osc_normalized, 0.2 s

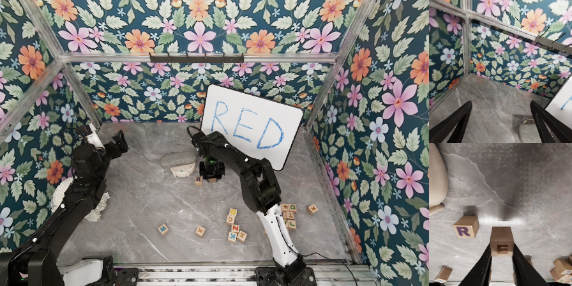R 365 -52 56, -4 -1 -100, 4 -100 1, 29. L 410 323 282, 98 11 -15, 15 -95 29, 93. Camera -117 -56 895, 63 -1 -78, -1 -100 0

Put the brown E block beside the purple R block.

[0.000, -0.002, -0.046, -0.003, -0.008, -0.005, 1.00, 0.000, 0.000, 0.000, 0.000, 0.000, 0.000, -1.00]
